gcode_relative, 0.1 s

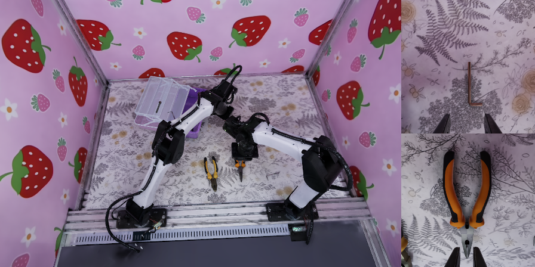R 209 -121 77, -2 -1 -100, -6 -100 1, 13. L 454 -72 73, 36 -31 -88, -64 -77 0, 32. Camera -166 48 971, 50 0 -87, -4 -100 -3

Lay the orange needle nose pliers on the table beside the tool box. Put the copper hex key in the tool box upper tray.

T1 G91 G1 X-0.3 Y-0.3 Z-0.1 A0.0 B0.0 C0.0 S53.3
T2 G91 G1 X4.4 Y-4.5 Z-1.2 A-0.6 B-0.5 C0.3 S31.9
